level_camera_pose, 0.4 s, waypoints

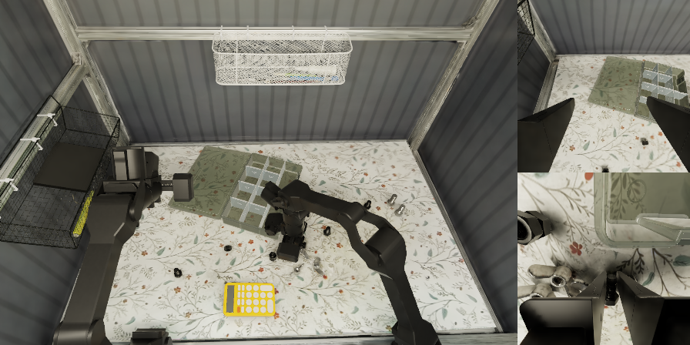R 115 874 434, 13 99 -4, 31 0 95, 10. L -242 595 459, 0 65 76, 100 -1 1, 86. Camera 887, 0 77 63, 100 0 0
R529718359513599496531500595010 L439649365500565576600499501086

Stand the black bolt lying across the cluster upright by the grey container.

R528711359514599495532500595003
